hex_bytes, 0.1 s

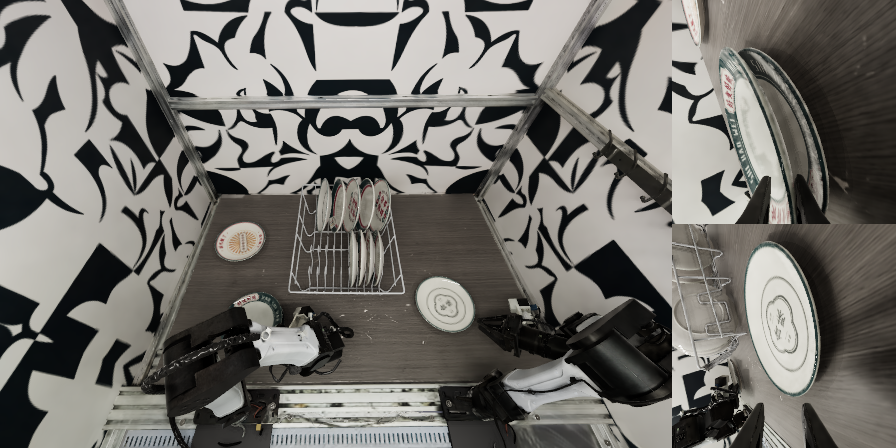R 422 741 235, -68 53 51, 42 85 -33, 25. L -179 764 210, -64 62 47, 51 79 -34, 16. Camera 803, 1 78 63, 100 -1 0

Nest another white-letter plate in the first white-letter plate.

800800800800800800B4F7FA8237D380C7EF805D46
